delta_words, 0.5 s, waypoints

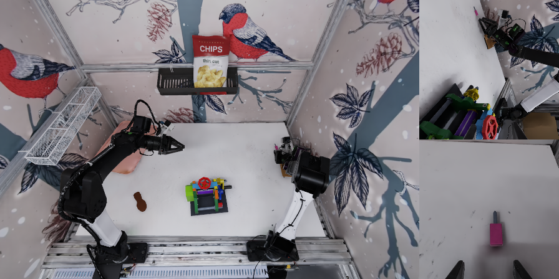R 391 854 624, -9 52 85, 100 2 10, 39. L -134 637 488, 93 37 7, 37 -87 -32, 31. Camera 881, -1 77 64, 100 1 0

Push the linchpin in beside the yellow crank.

R right 7 up 5 away 4 tipaway 2 cw 1 tipright 1 open 1 L right 0 tipaway 0 close 1
